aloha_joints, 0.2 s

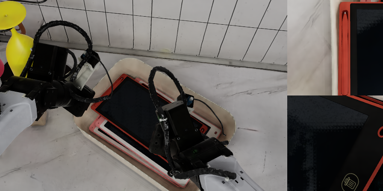R joints 34 129 97 -25 4 39, 467 4 41, 49 26 -83, -2 -95 -31, 43. L joints -6 126 101 -32 12 18, 542 213 76, 49 -28 -82, -48 -88 1, 3. Camera 160 24 766, 50 6 -86, 13 -99 1
[-0.104, 2.200, 1.755, -0.560, 0.212, 0.312, 0.03, 0.596, 2.243, 1.695, -0.433, 0.069, 0.688, 0.47]

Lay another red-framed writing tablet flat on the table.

[-0.111, 2.200, 1.757, -0.564, 0.213, 0.319, 0.00, 0.614, 2.173, 1.568, -0.195, 0.063, 0.635, 0.47]
